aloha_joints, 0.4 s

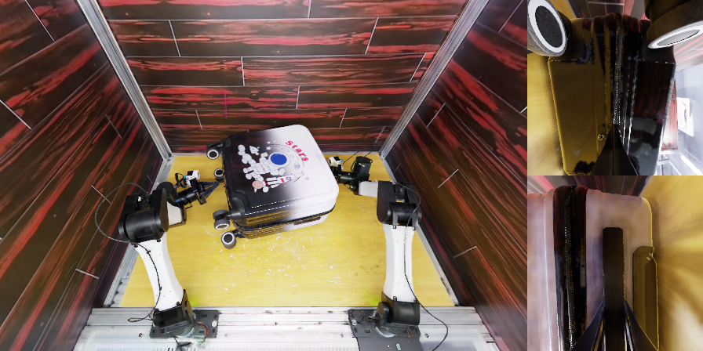R joints -6 149 97 29 -81 67, 547 -189 69, 24 97 -7, -1 -7 -100, 23. L joints 15 129 57 76 76 -94, 458 257 118, 49 -87 1, 0 2 100, 0. Camera -46 58 797, 63 0 -78, 0 -100 -1
[0.260, 2.257, 0.988, 1.330, 1.323, -1.636, 0.00, -0.106, 2.592, 1.691, 0.512, -1.412, 1.176, 0.24]

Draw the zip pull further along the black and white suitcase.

[0.184, 2.292, 1.039, 1.318, 1.331, -1.644, 0.01, -0.107, 2.592, 1.691, 0.513, -1.409, 1.176, 0.00]
